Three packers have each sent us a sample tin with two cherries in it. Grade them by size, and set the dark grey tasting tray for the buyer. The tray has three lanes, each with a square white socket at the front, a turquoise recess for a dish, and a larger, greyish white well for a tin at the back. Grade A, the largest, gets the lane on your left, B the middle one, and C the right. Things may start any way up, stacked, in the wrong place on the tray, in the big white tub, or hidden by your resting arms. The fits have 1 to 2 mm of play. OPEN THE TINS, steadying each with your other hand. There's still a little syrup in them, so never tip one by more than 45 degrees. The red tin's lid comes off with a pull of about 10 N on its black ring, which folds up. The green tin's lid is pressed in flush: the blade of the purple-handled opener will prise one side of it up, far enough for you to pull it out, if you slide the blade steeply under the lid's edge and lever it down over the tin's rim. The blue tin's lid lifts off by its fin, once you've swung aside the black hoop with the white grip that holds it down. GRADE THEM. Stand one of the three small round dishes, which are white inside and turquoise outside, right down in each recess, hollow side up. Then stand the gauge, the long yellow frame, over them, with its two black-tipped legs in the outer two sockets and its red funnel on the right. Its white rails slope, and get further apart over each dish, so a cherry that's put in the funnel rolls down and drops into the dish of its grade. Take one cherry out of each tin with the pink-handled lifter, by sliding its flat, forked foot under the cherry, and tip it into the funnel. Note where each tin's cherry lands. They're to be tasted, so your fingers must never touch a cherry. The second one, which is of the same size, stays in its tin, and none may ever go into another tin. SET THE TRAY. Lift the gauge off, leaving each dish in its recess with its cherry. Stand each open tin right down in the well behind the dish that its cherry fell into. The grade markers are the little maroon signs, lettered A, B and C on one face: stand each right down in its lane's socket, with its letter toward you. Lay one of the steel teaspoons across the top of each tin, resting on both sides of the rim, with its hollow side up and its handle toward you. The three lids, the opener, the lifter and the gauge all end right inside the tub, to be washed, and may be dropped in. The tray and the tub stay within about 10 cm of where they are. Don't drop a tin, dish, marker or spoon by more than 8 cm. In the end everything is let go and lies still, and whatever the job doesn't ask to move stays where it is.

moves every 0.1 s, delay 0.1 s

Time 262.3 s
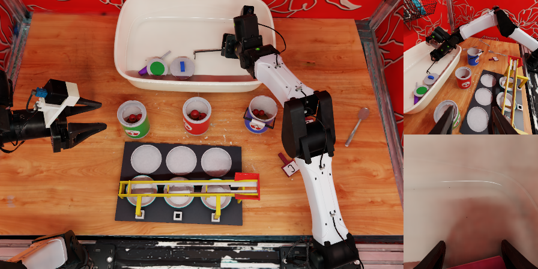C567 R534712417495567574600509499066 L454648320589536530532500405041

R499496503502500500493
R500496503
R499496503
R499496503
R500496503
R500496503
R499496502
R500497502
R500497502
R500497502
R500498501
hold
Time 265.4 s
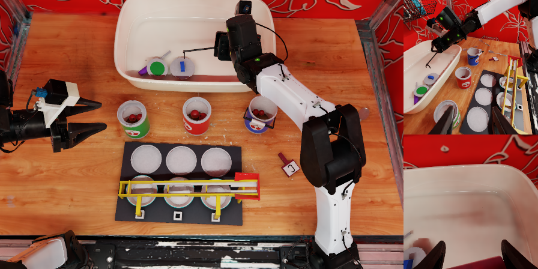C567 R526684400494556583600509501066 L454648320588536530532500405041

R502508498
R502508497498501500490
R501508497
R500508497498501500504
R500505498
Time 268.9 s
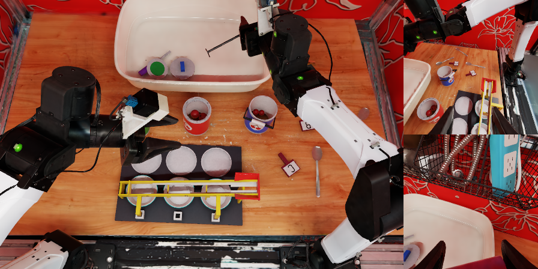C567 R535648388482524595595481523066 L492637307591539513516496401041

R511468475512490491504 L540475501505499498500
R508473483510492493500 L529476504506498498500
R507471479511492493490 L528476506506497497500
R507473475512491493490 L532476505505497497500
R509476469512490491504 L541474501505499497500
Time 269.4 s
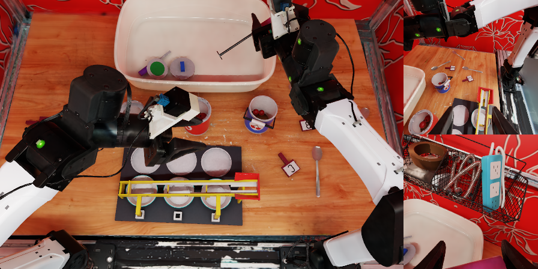C567 R539635379474512596591469528066 L504633304591541511514495401041

R507479478510492493500 L531477503505498497500
R506476475511491493490 L531481507505496496500
R505480471511490492490 L534483508505496496500
R507483464511490491504 L544482508505496495500
R507479460513490491500 L533482508506496495500
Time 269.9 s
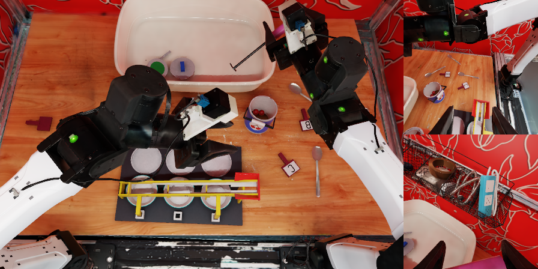C567 R543628368466503594585458532066 L518631302590542508511495401041

R505478459515489491490 L517482509506495495500
R504481459514488490490 L506480510506495494500
R503487459513488489504 L504479509506496494500
R501490458513488489500 L504480507506497494500
R499493458513488490490 L504481506506497494500
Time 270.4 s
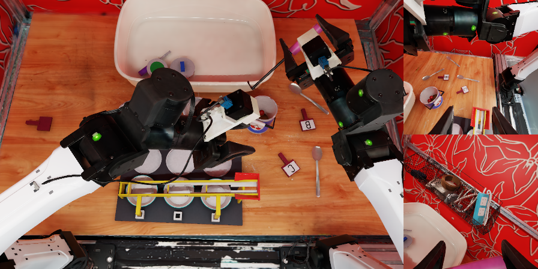C567 R547619351456490589576444532066 L523631302590542509512495401041

R497497458512488490490 L503484506505498495500
R496501457512489489504 L502489504503498496500
R495504458512489489500 L501493502
R493508458512489489490 L500497500
R492512459512489489490
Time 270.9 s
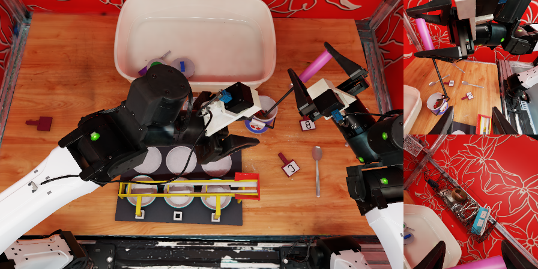C567 R547616332443480580565430529066 L524627304592537514515499401041

R491516460511489490504 L499501498
R489519461511489490500 L499501498
R486521462511489490490 L499501498
R486522464511490490490 L499501498
R483523468511490490504 L499501498
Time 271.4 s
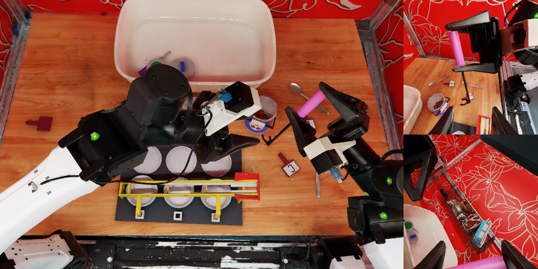C567 R544620316433475570555420524066 L524627305592537514515499401041

R480522473510491490500 L499501498
R479520477509491491490 L499501498
R484519486506494492490 L499501499
R485515494506495493504 L500502499
R485510499505496494500 L500503499
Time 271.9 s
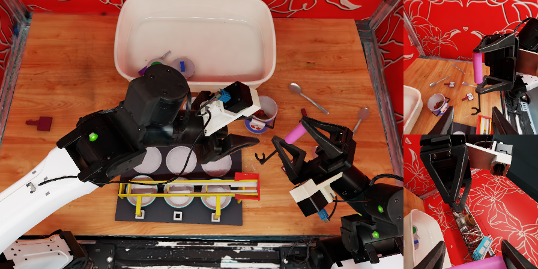C567 R537626303422472556543411515066 L524626304592537514515499401041

R485508502504496494490 L500503499
R487509505503497495490 L500503499
R489508506502499496504 L500503500
R489507505502499496500 L500503500
R490507505502499496490 L500503500
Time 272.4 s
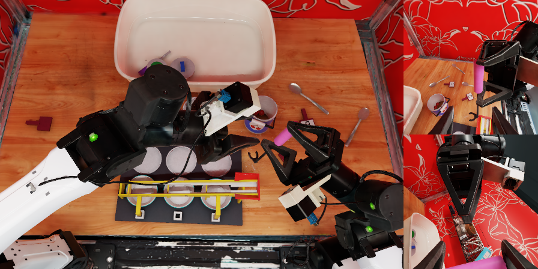C567 R532627302418472549538408511066 L524626304592537514515499401041

R491506507502500497490 L500503500
R494506507501500497504 L500503500
R497505506 L500503500
R499504506499501499490 L500503500
R499504506 L500502500
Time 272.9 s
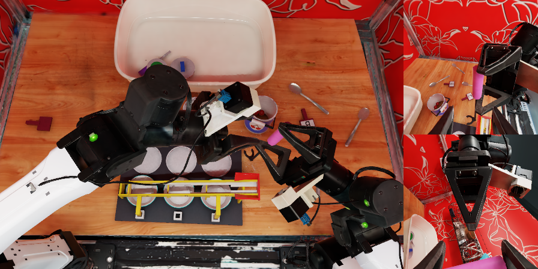C567 R529628302416472546535407508066 L524626304592537514515499401041

R499505506498501499504
R499506506497501499500
R499506505497501499490
R500504504
R500504503498501499504
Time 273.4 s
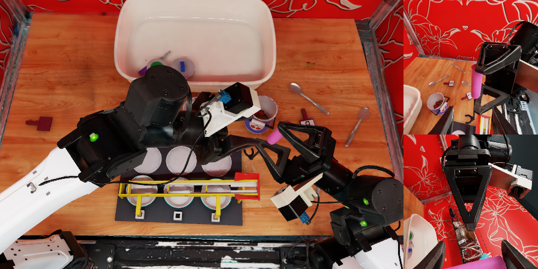C567 R529628302416472546535407507066 L524627304592537514515499401041

R500503503
R500502502498501500490
hold
R500500500500500500504
hold
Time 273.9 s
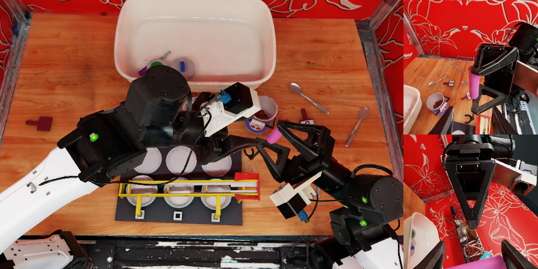C567 R529629303416474548535407509066 L524627304592537514515499401041

R500499499500499500490
hold
R500499499500499500504 L506502501500501501500
L512504501499502502500
R499499499500499500490 L517506502499503503500
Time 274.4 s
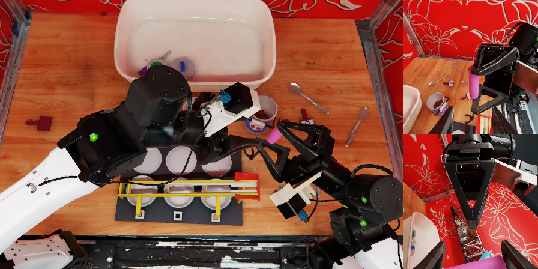C567 R529629303416474548535407509066 L525627304592538513515498401041

L521505502498504502500
R499499499500499500504 L514501501500503501500
L508497500
R500498499501500500490 L510497499
L514498500
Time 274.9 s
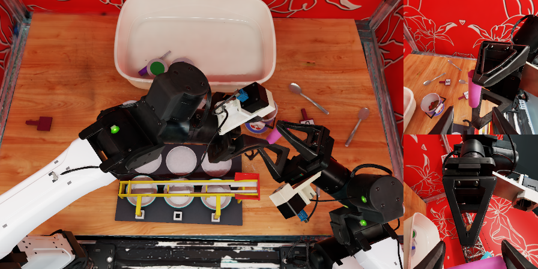C567 R529629303416474547534406509066 L529630305591541510513496401041

R500498500501500500504 L514499501
L514499504
R501498500501500500490 L514496506502499498500
R501498499 L514493506503499497500
R500498499501500501504 L514493506503499497500
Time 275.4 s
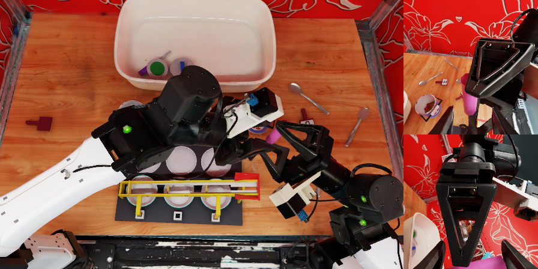C567 R529629303416474547534406510066 L533633304590543507510495401041

R500498499 L513493506503498497500
R501498499501500501490 L514493506503498497500
R501498500 L513493506503498497500
R501499500500501500504 L510492506503498497500
L507491506503498497500
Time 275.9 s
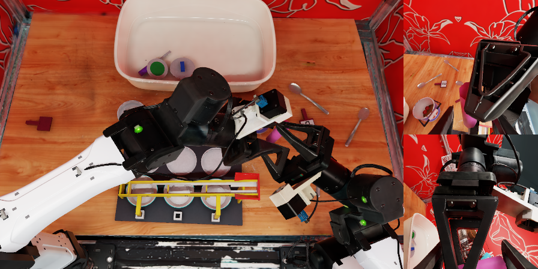C567 R529629303416474547534406509066 L536635304590543507510495401041

R500500500500501500490 L506490505503498497500
L506490505503498497500
R501501501499501500504 L505490505503499497500
R501501501 L504492504502499497500
R500501501499500500490 L503496503
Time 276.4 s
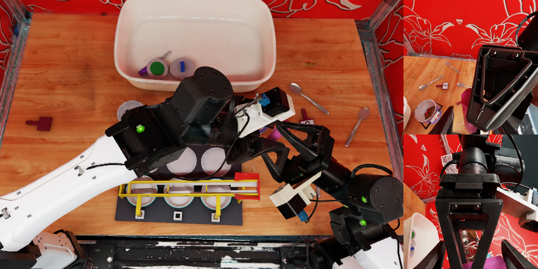C567 R529629303416474547534406509066 L537633305591541509511497401041

R500501502 L501499502
R500501501499500500504
hold
R500499500500500500490
hold
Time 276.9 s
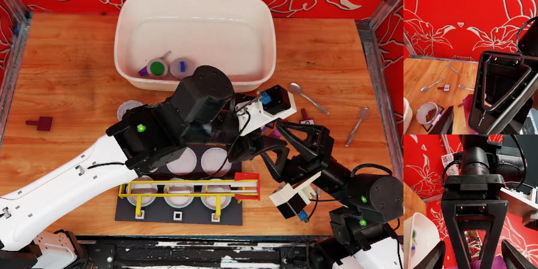C567 R529629303416474547534406509066 L538632305591540510512498401041

R500500500500500500504
hold
R500500500500500500490
hold
R500500500500500500504 L500501500499500505500
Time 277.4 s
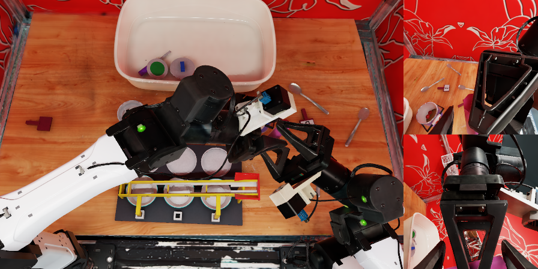C567 R529629303416474547534406509066 L538632305591540510512498401041

L499501500499500509500
R500500500500500500490 L498502499498500513500
L495509496497501517500
R500501500500500500504 L494512495497501514500
R499502499 L494513496498501510500
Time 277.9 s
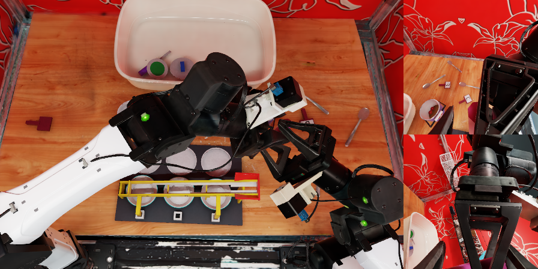C567 R530628304417473548535407508066 L539629307587548509512497401041

R498503498500498499490 L494513495499501507500
R498503499 L496511496500501505500
R499503499500499499504 L497508496500501504500
R499502500 L498507497500501503500
R500502501500500500490 L498506498500501503500
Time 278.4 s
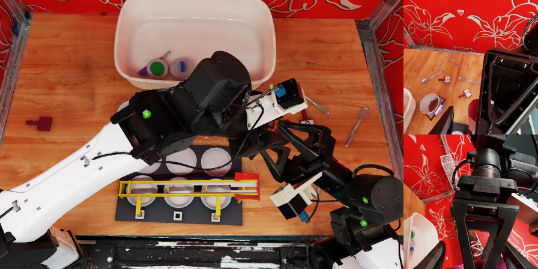C567 R529628303416473547535407509066 L538631306585552509512497401041

R500502501 L498504499
R500502501500500500504 L499503499
hold
R500501500500500500490
L501500500500500500460
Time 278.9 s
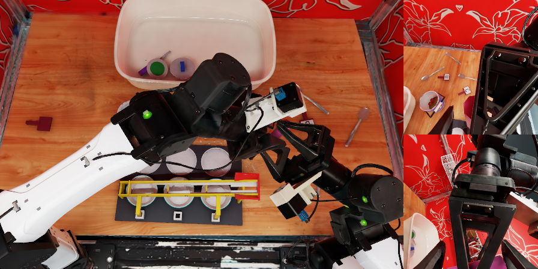C567 R529629303416474547534407509066 L537632305584554508511497401041

R500501500500500500504 L501500500500500500460
L500500501500500500482
R500501500500500500490 L500500501500499500484
L500500501500500500484
R500501500500500500504 L500500501500500500484
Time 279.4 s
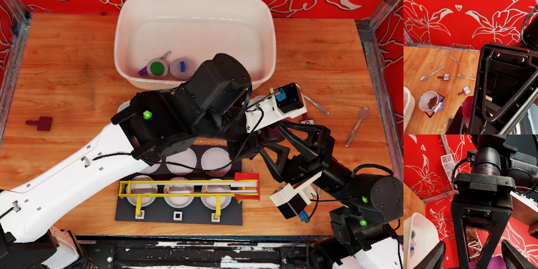C567 R529629303416473547534407509066 L537633305584554508511497401017

hold
R500500500500500500490
hold
R500500500500500500504
hold
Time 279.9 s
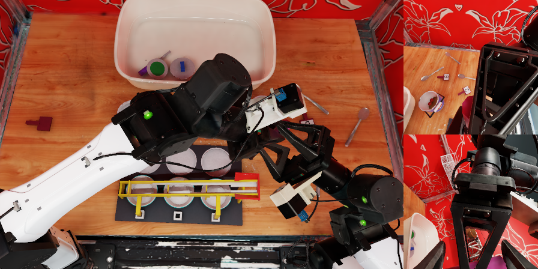C567 R529629303416473547535407509066 L537633305584554508511497401017

R500500500500500500490
R500500500500500500516
R500500500500500500517
R500500500500500500512
L500498499
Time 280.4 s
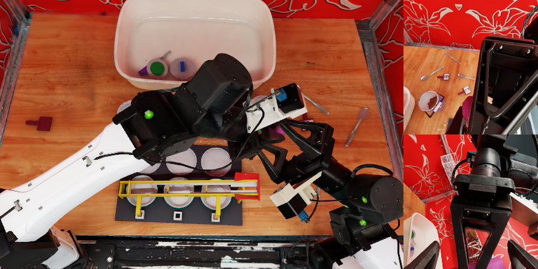C567 R529629303416473547535407509081 L538633305583555508511497401017

L500497499
L500497500
R511504493 L500498500
R523508487
R530512483499500499500
R526508478499497499500
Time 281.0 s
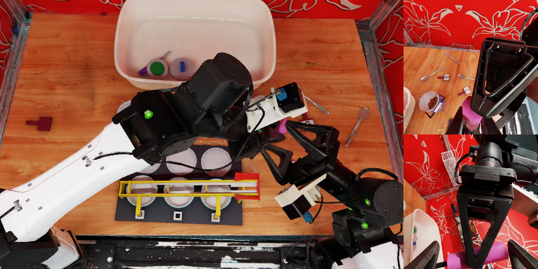C567 R534631303418474550534406507081 L538632305584554508511497401017

R516507479498494499500
R510510483496493499500
R508508484496493499500
R507505484497494500500
R504502486498495500500
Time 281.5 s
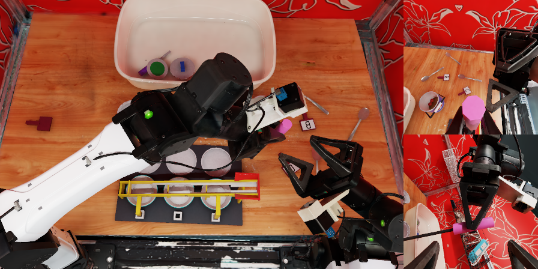C567 R543634298418474551534406507081 L538632305584554508511497401017

R502501487499495500500
R503500489499496500500
R504501492498497500500
R505503494497498501500
R505503494497498501500
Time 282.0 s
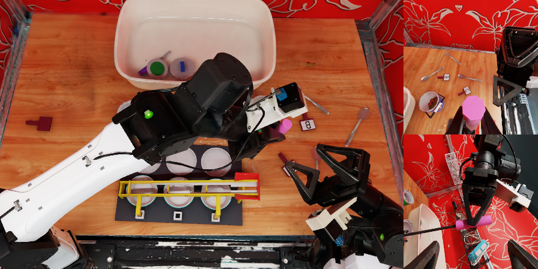C567 R545635294416475549532406507081 L538632305584554508511497401017

R503501495498498501500
R500499496498498501500
R498498496498498501500
R499499498497499502500
R500500501497499502500
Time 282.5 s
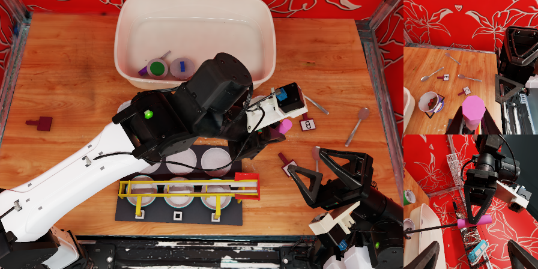C567 R546635293416475548531405506081 L538632305584554508511497401017

R501500502496499503500
R501500502497499502500
R501501503497500502500
R501500502
hold
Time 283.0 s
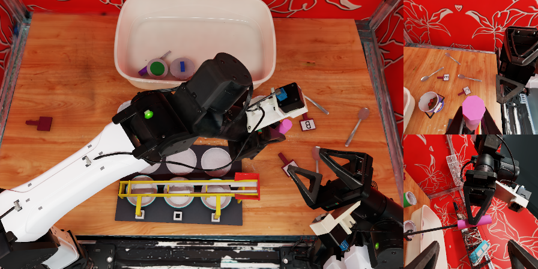C567 R546635293415475547532406508081 L538632305584554508511497401017

hold
hold
hold
hold
hold
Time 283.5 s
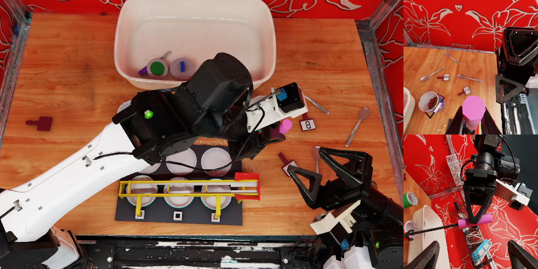C567 R546635293416476548533406510081 L538632305584554508511497401017

L503504514500500499490
L507509528501501498490
L508510532501502498490
L511509539502504495490
L513501539504507491490
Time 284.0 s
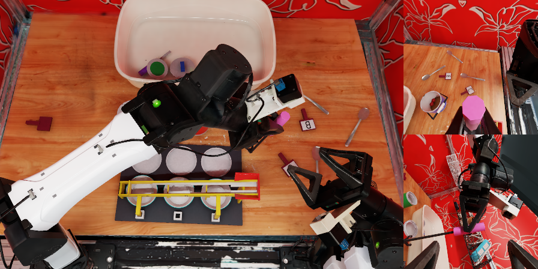C567 R546635293416476548533406509081 L539638312583555506511495401017

L514494539506509488490
L515495540507510487490
L515498538507511487490
L515500536506512487490
L514504535506510489490
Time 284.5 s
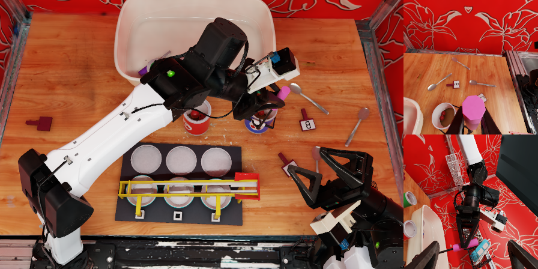C567 R547635293416475548533406509081 L543643328588547501503496400017

L513504533505508491490
L511504528505506493490
L508500521504505494490
L505502515504504496490
L504504511503503496490
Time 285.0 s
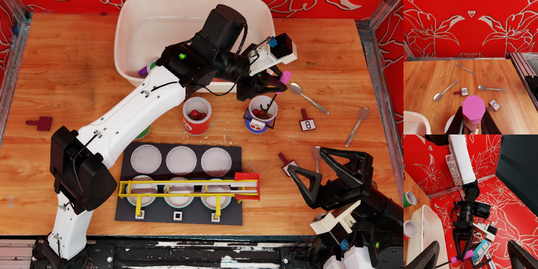C567 R547635293416475548533406509081 L547649340591541496496498400017

L503506510503502497490
L503507509502501498490
L502510509
L501513509
L501515509
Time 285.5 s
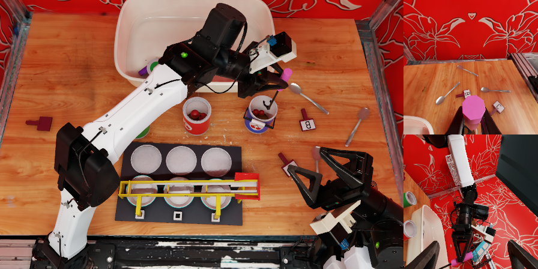C567 R547635293416475548533406509081 L548650342592539495495500400017

L500515509
L500515508
L500513506
L500511505
L500509504
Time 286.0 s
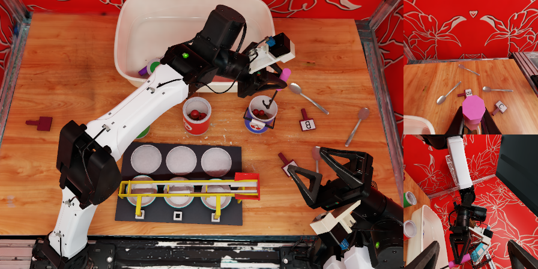C567 R547635293416475548533406509081 L548652343592538495495500400017

L500508504
L500509504
L500509504
L500508504
L499506503
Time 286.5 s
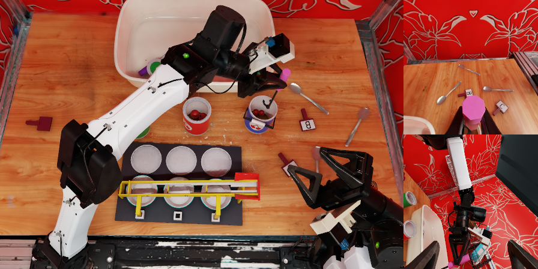C567 R547635293416475548533406509081 L549653344592538495494501400017

L499502501
hold
L500498499
L500498499
L500498499
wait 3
L500498499
hold
L499512499
L498525499
L498534499
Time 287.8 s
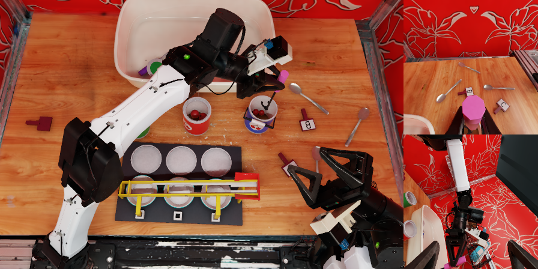C567 R546635293416475548533406509081 L548658345592540494494499400017

L498527500503500497490
L500516503506500495490
L501511504506500495490
L502499505506500495490
L502499505505500496490
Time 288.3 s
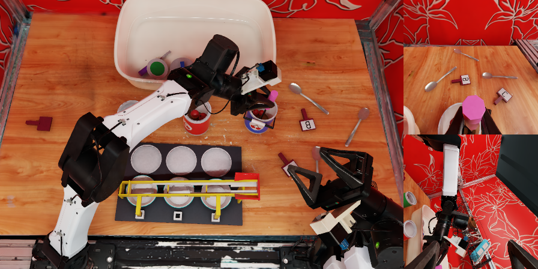C567 R546635293416475548533406509081 L547675343591542493494496400017

L501503504504500497490
L500509503
L499509503
L500508503
L500510503
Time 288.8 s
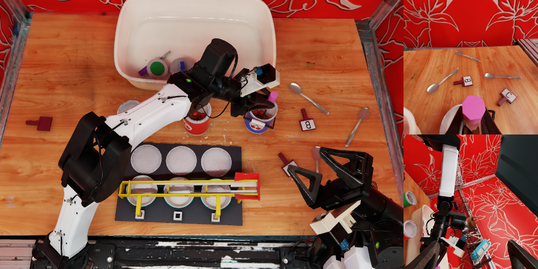C567 R546635293416475548533406509081 L548676344592539494494500400017

L500512503
L500514503
L500515503
L500514503
L499512503
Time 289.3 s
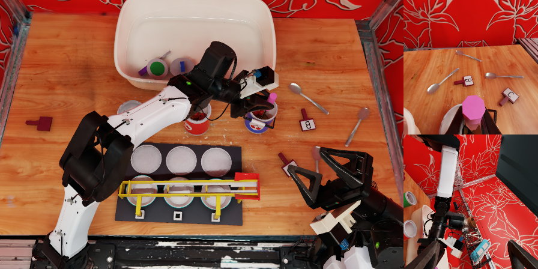C567 R546635293416475548533406509081 L548679344592538495494501400017

L499509503
L499508502
L499507502
L499508502
L499507502
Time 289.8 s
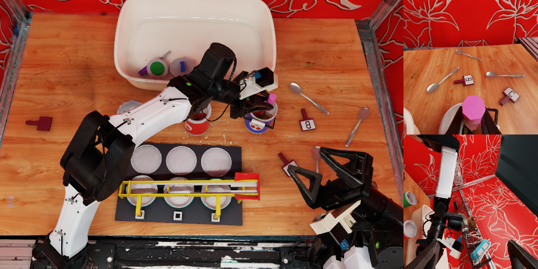C567 R546635293416475548533406509081 L548679344592538495494502400017

L500505501
L500503500
L500503500
L500503500
L500503500
L500503500
L500503500
L500503500
L500503500
L500503500
L500502500
L500498500
L500493500
L500494500
L500494500
L500496499
L500498498501499501490
L500499498
L500500498
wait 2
L499500502
L499500506
L499500509
L500500511
L499499513
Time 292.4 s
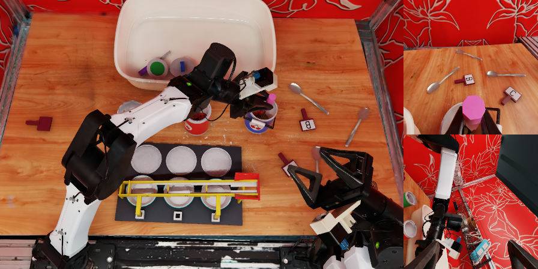C567 R546635293416475548533406509081 L548680345593538495493502400017

L498499514
L497499512
L497499512
L497499512
L497499512
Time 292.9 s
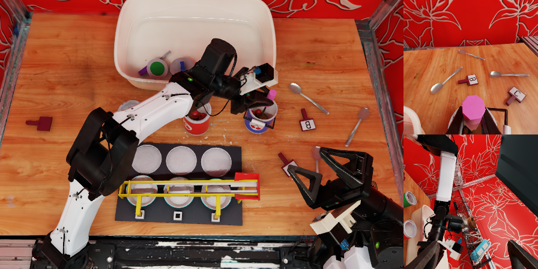C567 R546635293416475548533406509081 L549681348592538495493502400017

L497499509
L497499507
L497499506
L497499506
L497499506
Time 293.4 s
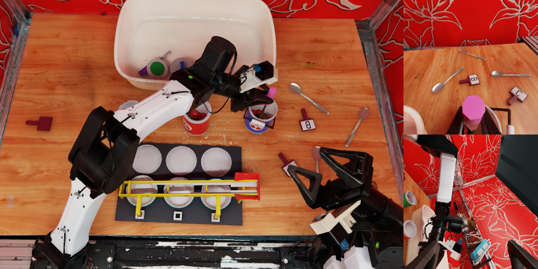C567 R546635293416475548533406509081 L549681349592538494493502400017

L497499506
L497499505
L498499504
L500499502
hold
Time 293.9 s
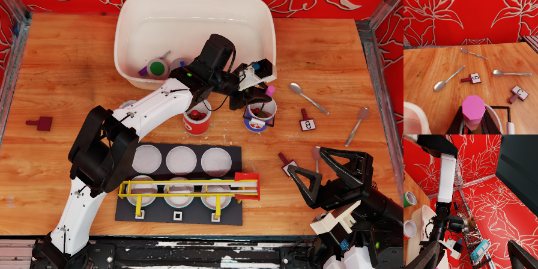C567 R546635293416475548533406509081 L548681350592539495494502400017

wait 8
L501498497503500499490
L501499494506500499490
L501499491508500499490
L500499488509500500490
L499499487509500501490
